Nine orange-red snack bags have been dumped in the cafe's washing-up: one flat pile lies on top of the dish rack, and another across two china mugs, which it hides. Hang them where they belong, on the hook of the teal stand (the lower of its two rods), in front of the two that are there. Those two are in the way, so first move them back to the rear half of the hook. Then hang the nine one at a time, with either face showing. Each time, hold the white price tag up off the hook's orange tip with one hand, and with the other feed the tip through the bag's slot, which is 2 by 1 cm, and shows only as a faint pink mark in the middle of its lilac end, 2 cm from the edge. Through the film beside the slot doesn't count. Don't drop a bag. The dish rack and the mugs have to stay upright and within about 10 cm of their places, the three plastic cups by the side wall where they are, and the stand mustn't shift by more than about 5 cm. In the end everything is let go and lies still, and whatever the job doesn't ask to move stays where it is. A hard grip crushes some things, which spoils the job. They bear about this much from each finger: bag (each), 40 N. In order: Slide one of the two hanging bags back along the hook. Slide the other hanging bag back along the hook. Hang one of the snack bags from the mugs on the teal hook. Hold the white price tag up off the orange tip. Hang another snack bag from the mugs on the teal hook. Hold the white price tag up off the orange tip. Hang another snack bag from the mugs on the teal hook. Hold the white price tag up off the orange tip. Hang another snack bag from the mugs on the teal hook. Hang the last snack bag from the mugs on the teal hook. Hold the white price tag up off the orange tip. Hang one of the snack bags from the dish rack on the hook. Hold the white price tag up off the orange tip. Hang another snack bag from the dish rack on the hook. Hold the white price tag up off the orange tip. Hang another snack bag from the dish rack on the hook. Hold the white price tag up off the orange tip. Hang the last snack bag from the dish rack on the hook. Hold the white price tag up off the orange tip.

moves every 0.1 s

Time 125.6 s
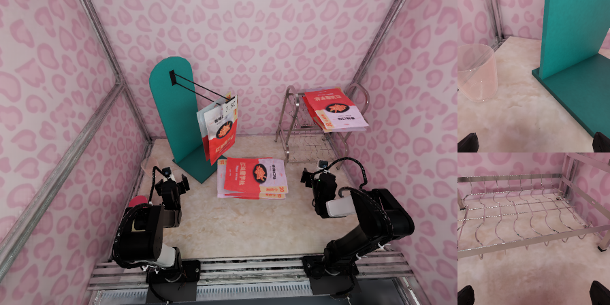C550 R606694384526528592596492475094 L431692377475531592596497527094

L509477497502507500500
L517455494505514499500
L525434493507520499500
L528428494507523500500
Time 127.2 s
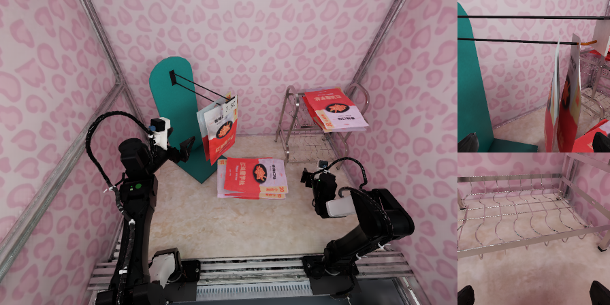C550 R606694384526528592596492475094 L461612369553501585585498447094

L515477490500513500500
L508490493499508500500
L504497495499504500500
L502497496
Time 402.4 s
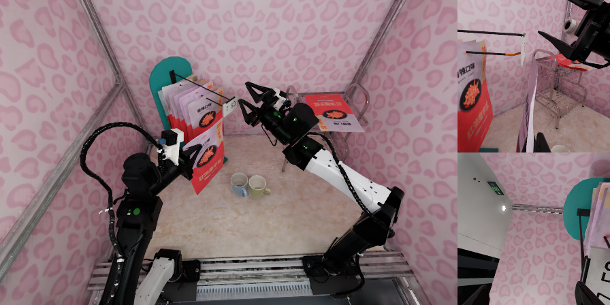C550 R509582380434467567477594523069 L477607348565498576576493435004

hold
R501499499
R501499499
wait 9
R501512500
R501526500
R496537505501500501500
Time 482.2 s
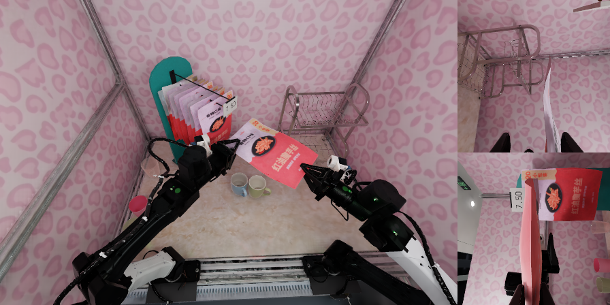C550 R551617333428490569493600507011 L505618359566507575511401500043

R501502502 L508483506498501492500
R501501502 L507484505498501492500
R501501502 L507483504499501492500
R501501502 L507483504499501492500
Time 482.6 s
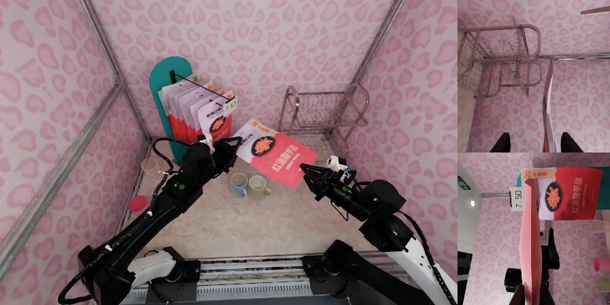C550 R551617333428490568493600507011 L508618361566507575507400503043

R501501502 L506483503500501493500
R501501502 L504483502500501494500
R501501502 L502483500501500495500
R501501502 L502483499501501495494
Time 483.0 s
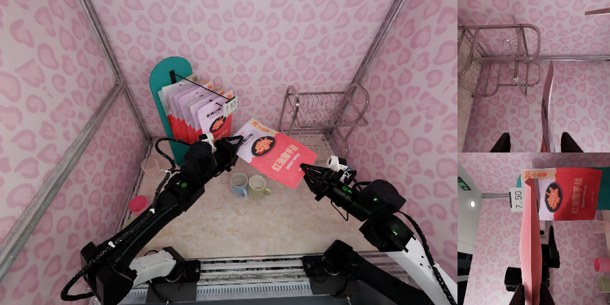C550 R551617333428490569493600507011 L509618362567507574505400504042

L502484498502501496494
L501484499502500496488
L501486499501500497488
L501492499501500498488
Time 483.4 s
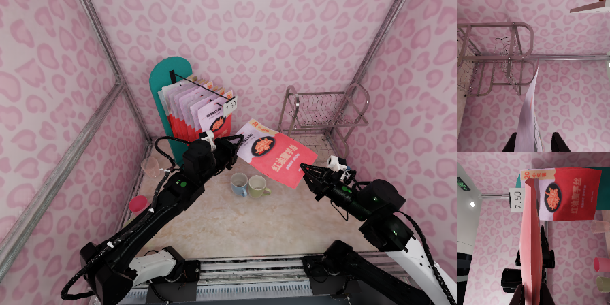C550 R551617333428491569493600506011 L509614362567503574502400503026

L500498500500500499488
L500503501499500500488
L500502500499500500489
L499502500500500500491
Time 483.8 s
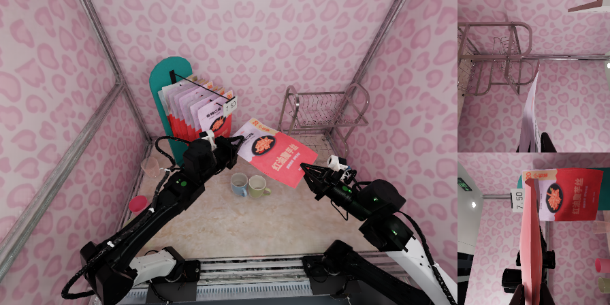C550 R551617333428490569492599507011 L509614362567503574501400503008

R499502499 L499501500500500500494
R499503500
R499503500
R499503500
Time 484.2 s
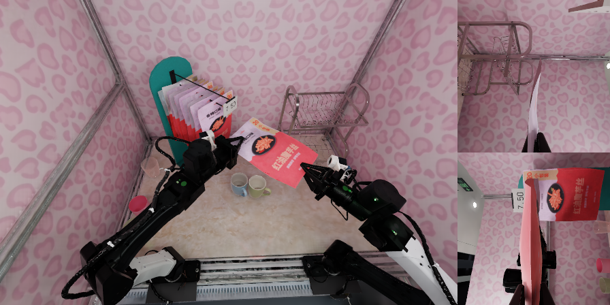C550 R551616333428489569492599507011 L509614362567503574500400504004

R499503500
R499503500 L499501500501500501507
R500503500
R500503500
R500503500
R500503500
R499503500
R499503500
R500502500
R500502500
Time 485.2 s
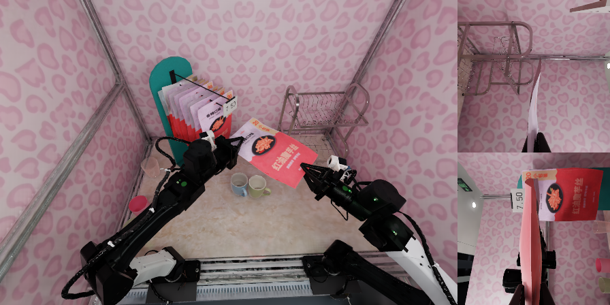C550 R551617333428490569492599506011 L509614362567503574501400503004

hold
hold
hold
hold
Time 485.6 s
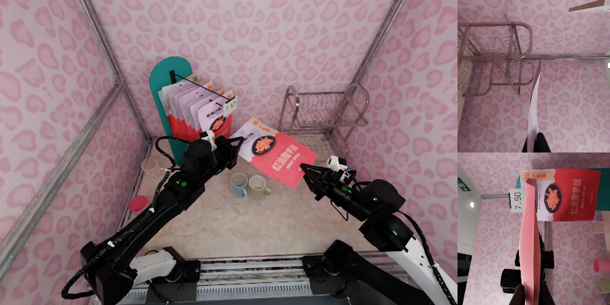C550 R551617333428491569493600506011 L509614362567503574501400503004

hold
R500499500500500500540
R500499500500500500540
R500498500500500501533
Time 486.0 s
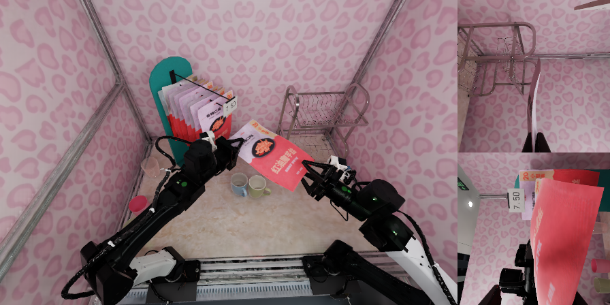C550 R551618333428492569495600507052 L509615362567505574504400503004

R500498500500500502511 L500494499499500497500
R500497500500500502506 L500493499499500496500
R500497500 L500492499500500496500
R500497500 L499492500500500496500
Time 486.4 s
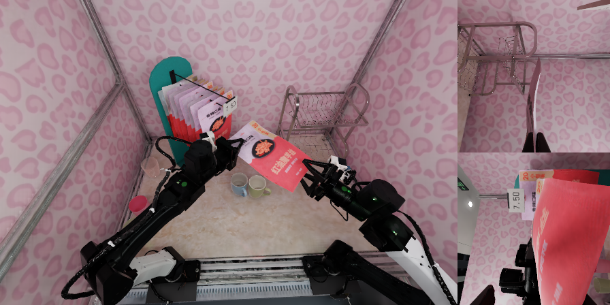C550 R551618333428491569495600507060 L509616362567505574504400503004

R500497500 L499492500500500497500
R508500496 L499492499
R516503492 L500492499
R521505488 L489490489507500504500
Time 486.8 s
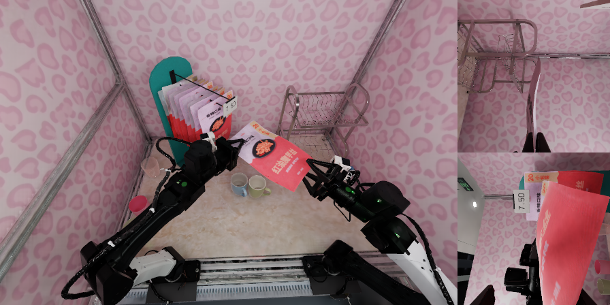C550 R553616333429489569493599508060 L510616362568505573502400505004

R520511487498498499500 L477487480512498510500
R510514489496496498500 L475489479513498511500
R508518489495495498500 L470495477513497515500
R506522489493493497500 L471505480512496519500
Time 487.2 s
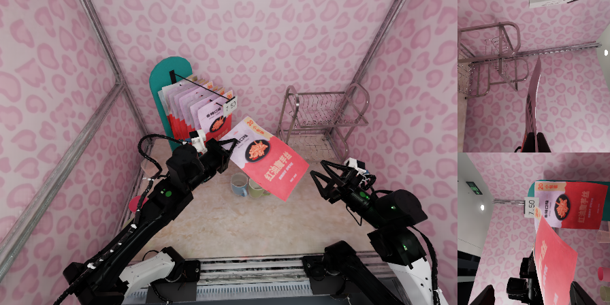C550 R562614329433483572492599515060 L502607352568498573509401489004

R505524491492493497500 L477512487509497518500
R498523497491492498500 L475512485511497519500
R490522501490489499500 L473510484513497520500
R488518509490491499500 L473509484515497522500
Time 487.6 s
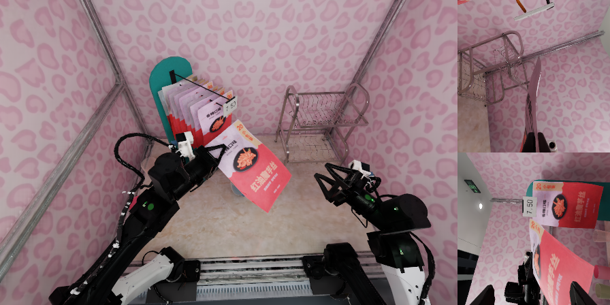C550 R564615328431485571493599514060 L493606345567499575525406477004

R490514518491494500500 L474507485516498523500
R491512525492497500500 L479508492517498524500
R491508525494498500500 L484510498517498525500
R489503526496500501500 L489510504517499525500
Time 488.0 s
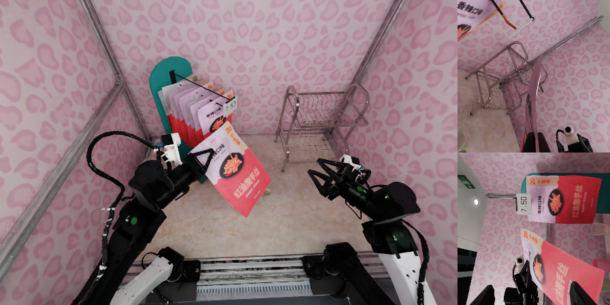C550 R561616334427488567492599509060 L485605341565499576544419462004

R487500529498502501500 L491510508518499525500
R480496532500502503500 L493508510518500524500
R477493535503504504500 L494507510518500523500
R483493529504505503500 L497507509514501518500
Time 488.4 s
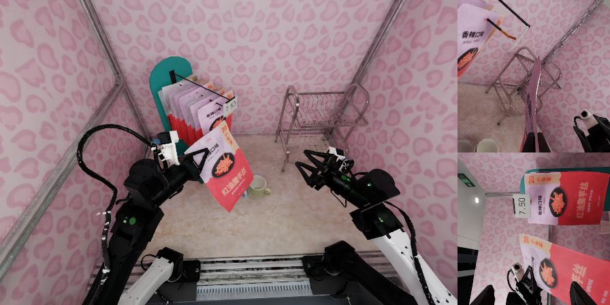C550 R552616342425487565489599508060 L482605342564499577559437450004

R483491528505506504500 L498507509513501516500
R480489528507506505500 L498508510512500515500
R473489530507505505500 L497508512513500516500
R482493524505505504500 L498506511510499512500
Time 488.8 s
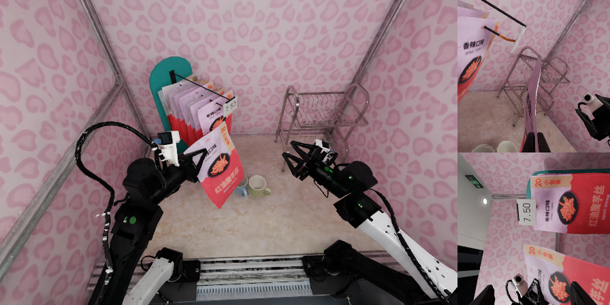C550 R543615351427481566485598511060 L480606343565500576566451444004

R484490523506506504534 L498503511511499512500
R482484522508505505534 L497503511512500512500
R473481524510503506518 L495503513514499514500
R479487521507503505500 L495503512512499512500
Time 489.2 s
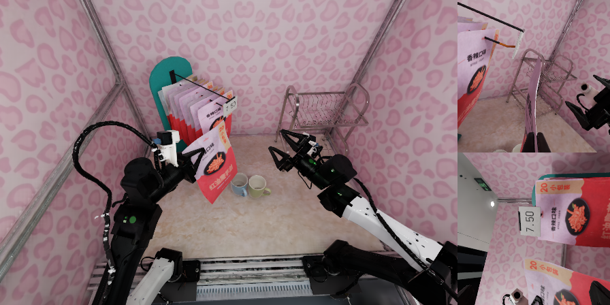C550 R534613359430475566480597516093 L479605343565499576571463440004

R479490522507503504500 L497504512512499512500
R479483521508503506500 L497504512512499513500
R471481525509503506500 L495505513513499514500
R477489521506503504500 L496504513511499512500
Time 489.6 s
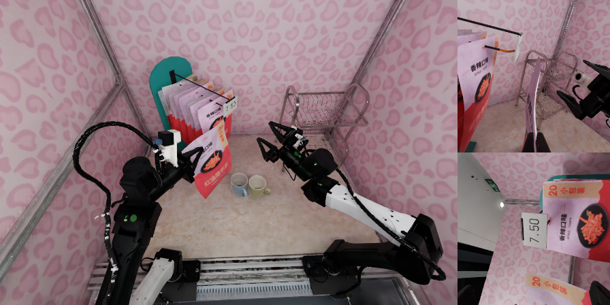C550 R526610366432467565475594522093 L478605344565498576574476437004

R478492520506503504500 L496504512510499511500
R481490519506503504500 L498505511509499509500
R479489519506502504500 L497505510508499508500
R480495518505502502500 L497505511507499507500
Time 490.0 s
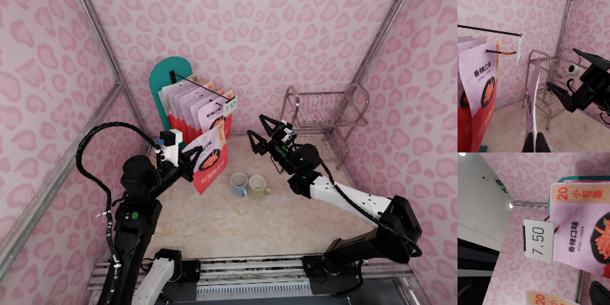C550 R519607372435459564470591528093 L478606346565498576575485435004

R484497515504502501500 L497504511506498507500
R488499511 L498504510505498506500
R489500509 L498504509504498505500
R490502509501501499500 L498504509503498503500
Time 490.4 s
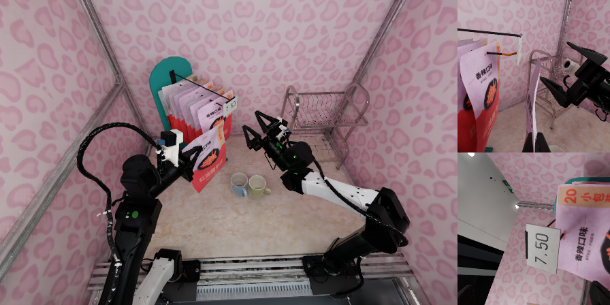C550 R516604375438454563467589532093 L477606346565498576575489435004

R489504509 L498504509503499503500
R488507510 L498504509502499503500
R487508510499500497500 L498503508502499502500
R488507510 L499502505
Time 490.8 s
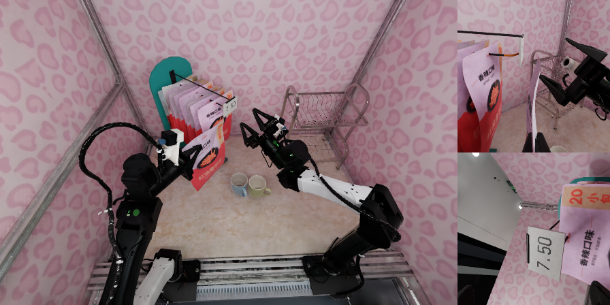C550 R514603376439452562465588533093 L477606347565498576576492435004

R489508509499500497500 L500502503
R491510508499501496500 L499500500
R493509506498501496500 L499498499
R494509505498500496500
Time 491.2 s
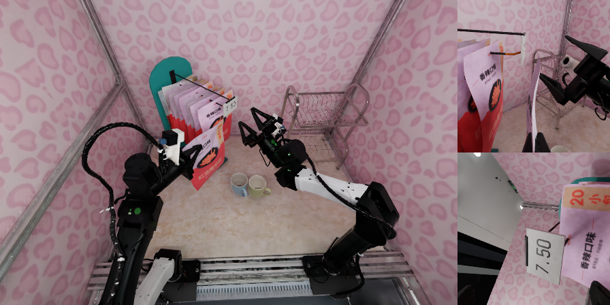C550 R512603377439451562465587534093 L477607348565498576576493435004

R494509505498500496500
R494509505498500496500
R495509505498500496500
R495510505497500496500
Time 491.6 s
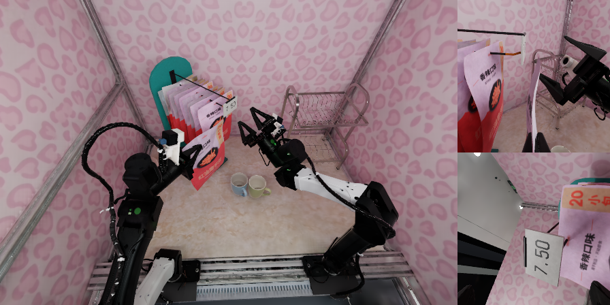C550 R512604378439451562466587534093 L477607348565498576576493435004

R496508503498500497500
R498506502
R499503501
hold
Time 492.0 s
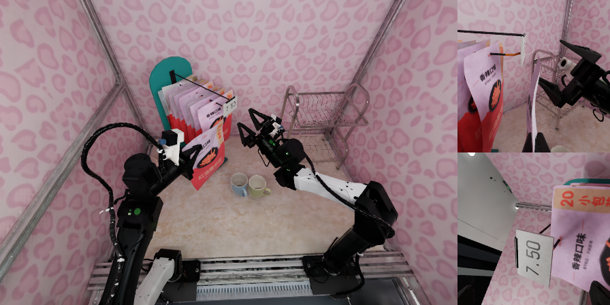C550 R511605378438454563468589533093 L477607348565498576576493435004

hold
hold
R494500506
R488500513
R483500518
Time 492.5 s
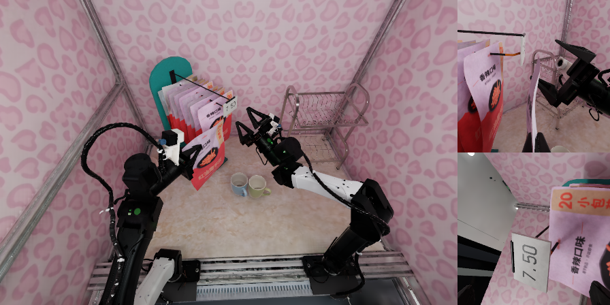C550 R509606381438454563468589533093 L477607348565498576576493435004

R482501519
R482501518501499501500
R482499517
R489488510503499503500
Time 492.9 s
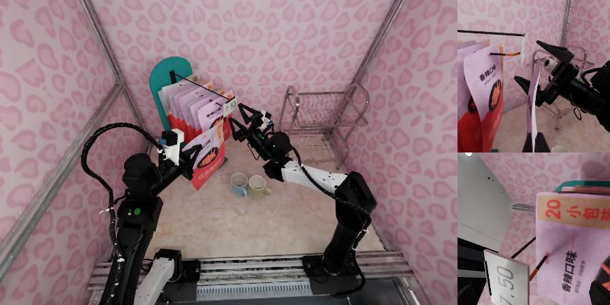C550 R503607388438454563468589533093 L477607348565498576576493435004

R496476502505499505500
R501465495507499507500
R503460493508499507500
R502463495508499507500
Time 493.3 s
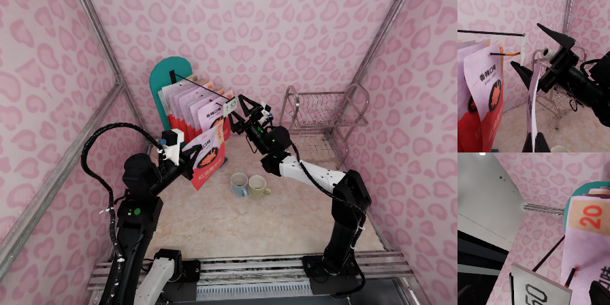C550 R503596388441446560462584539093 L477607348565498576576493435004

R500466496507499506500
R506475490505499505500
R512482484503499503500
R512487484
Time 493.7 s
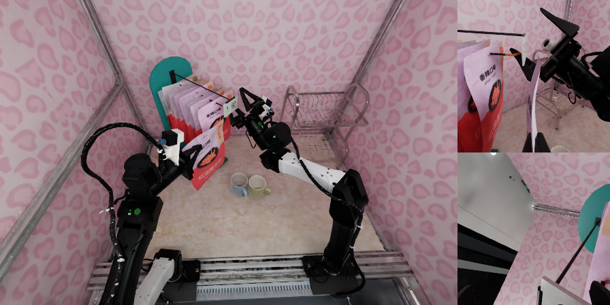C550 R503591388443442558460581542093 L477607348565498576576493435004

R516484479503499502500
R519480477503499503500
R519480476503499503500
R517481478503499503500
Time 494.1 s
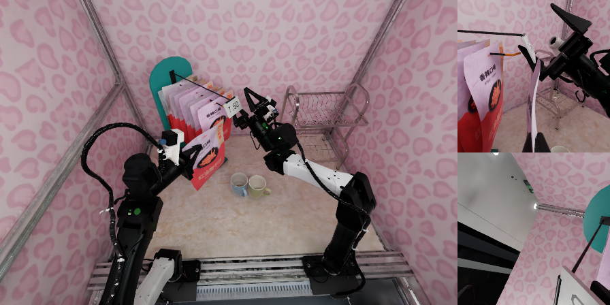C550 R506588384444440557459580543093 L477607348565498576576493435004

R513485482500499500500
R509489486496500497500
R507491488492500494494
R506492489491500493494
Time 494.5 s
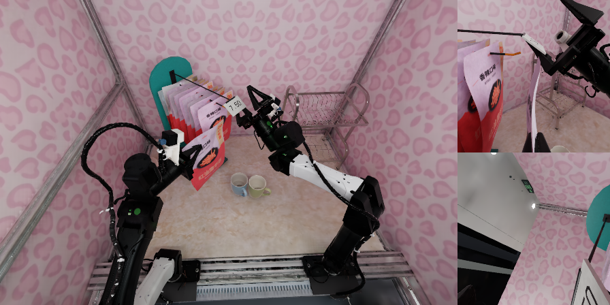C550 R508586381442444559461583540090 L477607348565498576576493435004

R505493492490500492489
R505492493490500492492
R505490494491500492500
R506488493492500493500
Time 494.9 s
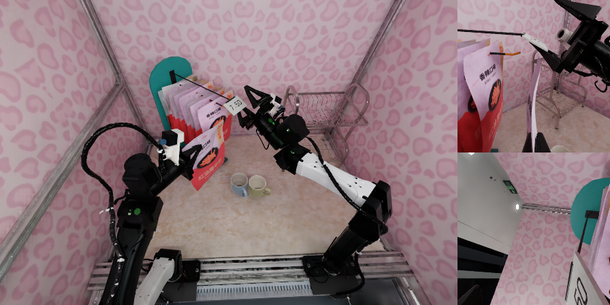C550 R508586382437457564470590531081 L477607348565498576576493435004

R507487492492500493494
R507486491492500493494
R508487491495500495490
R508488490498500497493
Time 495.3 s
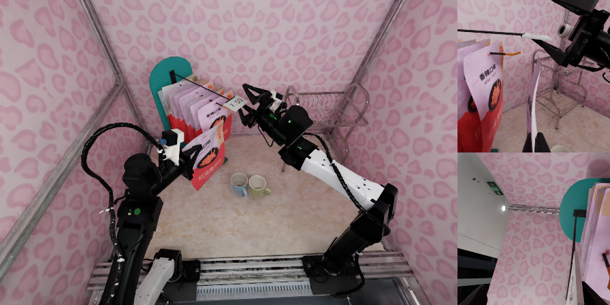C550 R507585382434467568477594523071 L477607348565498576576493435004

R508489490
R508487490
R508484489502500502500
R509481488503500503500
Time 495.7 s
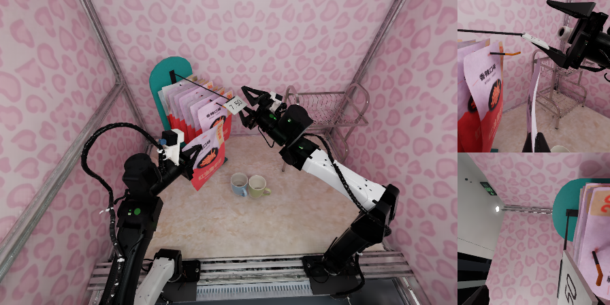C550 R507587382433471568479596521069 L477607348565498576576493435004

R509482489503500503500
R507485491503500503500
R504492496
hold
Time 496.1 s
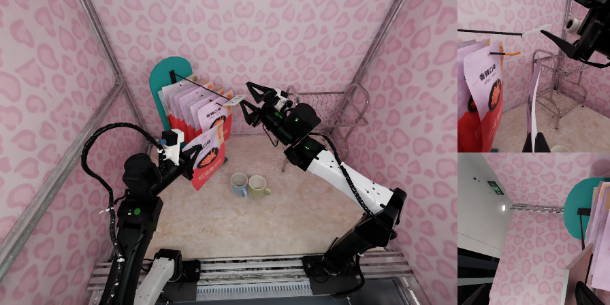C550 R510582379434467567477594524069 L477607348565498576576493435004

R498503502
R497503502
R498503502
R498503503
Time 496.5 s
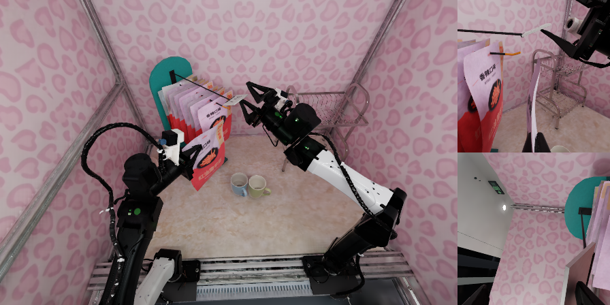C550 R510581379434466567476594524069 L477607348565498576576493435004

R498504503
R498505503
R498505503
R498506503
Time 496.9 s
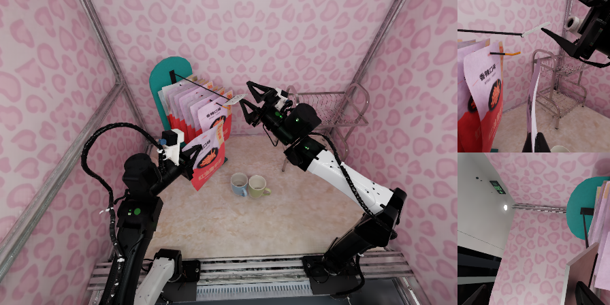C550 R510581378434465567476594525069 L477607348565498576576493435004

R497506504
R497506503
R498506503
R498504502
R499503501
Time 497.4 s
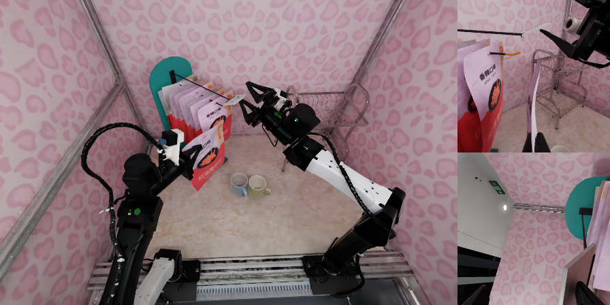C550 R509581379434466567476594524069 L477607348565498576576493435004

R499503501
R499503501
R499503501 L510501512
R499503501 L519502523
R500502501 L521501525
R500502501 L522500532
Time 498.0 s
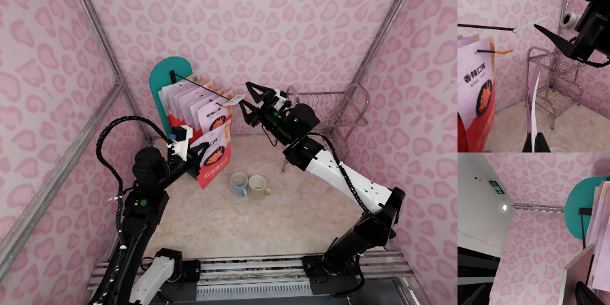C550 R509582379434466567476594524069 L483610353567501574574490433004

R500502501 L520498535503495500500
R500502501 L517490527506496499500
L519485527508497499500
L520484530508497499500
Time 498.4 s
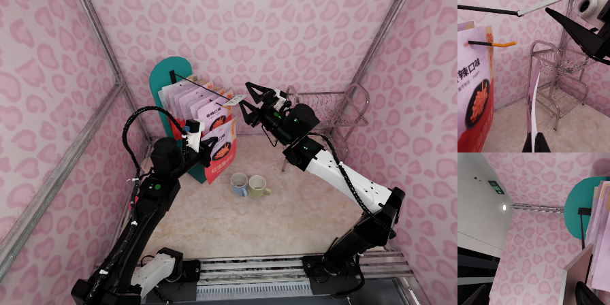C550 R509582379434466567476594524069 L490612363566504575575489435004

L519484527508497499500
L517484526508498499500
L513484523507498499500
L512480521508498499500
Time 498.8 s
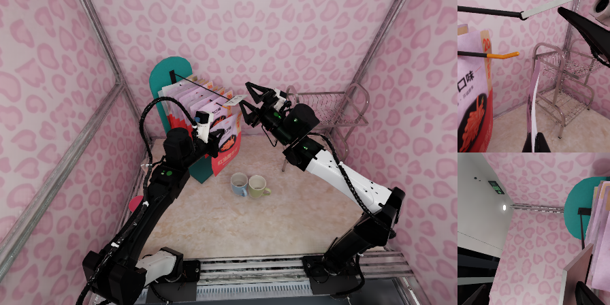C550 R509582379434466567476594524069 L495612372565504576576490436004

L511480518508499499500
L510483513507499499500
L506480514506499499500
L504476517506500499500
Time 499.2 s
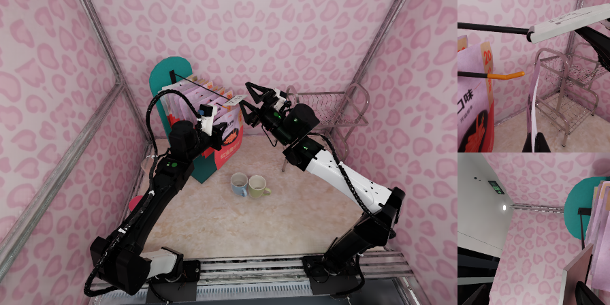C550 R509582379434466567476594524069 L497609378565503576576491436004

L503478513506500499500
L502486506505500499500
L501494500503500500500
L500496500503500500500
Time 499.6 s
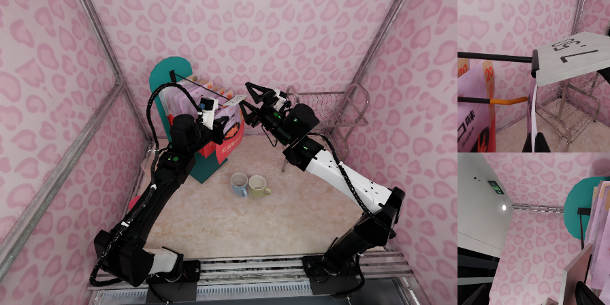C550 R509582379434467567476594524069 L498606380565501576576491436004

L500496500503500500500
L500496500503500500500
L500496500
L500496500
L500496500
L500498500
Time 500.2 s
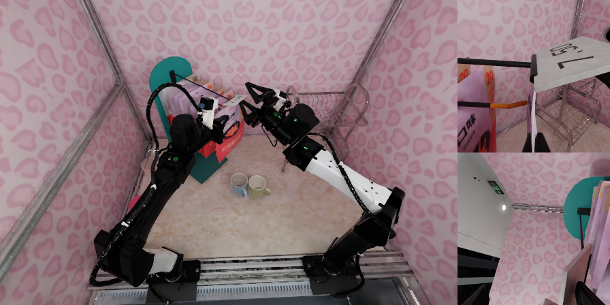C550 R509582379434467567476594524069 L498605380565499576576493436004

hold
hold
hold
hold
L500502500
hold
L500502500
hold
L500502500
L500502500
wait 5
L499503501
L498504502
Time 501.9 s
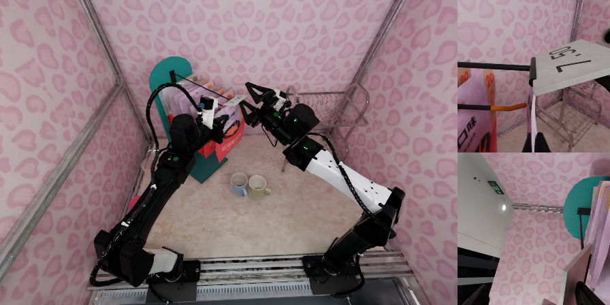C550 R509582379434467567476594524069 L498604380565498576576493435004

L495504503499498500500
L493504505
L492503505499497500500
L490502506499497500500
